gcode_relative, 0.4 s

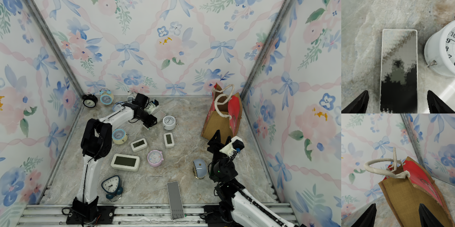R 271 -289 240, 95 -31 9, -24 -86 -44, 60. L 513 67 42, 38 -35 -86, -69 -73 0, 78. Camera -115 -43 877, 63 -1 -78, -1 -100 1

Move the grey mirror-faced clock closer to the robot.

T1 G91 G1 X23.4 Y-1.9 Z7.1 A-40.0 B7.9 C0.3 S60.4
T2 G91 G1 X0.5 Y-0.1 Z1.0 A-0.2 B-0.3 C0.0 S78.3
